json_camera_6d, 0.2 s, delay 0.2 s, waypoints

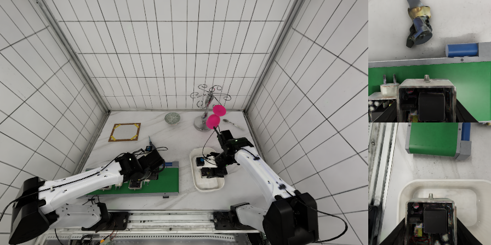R 116 236 662, -49 61 62, -11 -75 65, 59. L -170 249 680, 0 35 94, 100 3 -1, 59. Camera 800, 0 -65 -76
{"right": {"position": [0.116, 0.236, 0.662], "rotation": [-0.865, -0.248, -0.435, -0.113, -0.750, 0.652], "gripper": 0.059}, "left": {"position": [-0.170, 0.249, 0.680], "rotation": [0.033, -0.935, 0.352, 0.999, 0.030, -0.014], "gripper": 0.059}}

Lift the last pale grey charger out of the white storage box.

{"right": {"position": [0.117, 0.236, 0.662], "rotation": [-0.862, -0.247, -0.442, -0.120, -0.748, 0.653], "gripper": 0.045}, "left": {"position": [-0.172, 0.263, 0.685], "rotation": [-0.020, -0.945, 0.325, 1.000, -0.014, 0.019], "gripper": 0.045}}
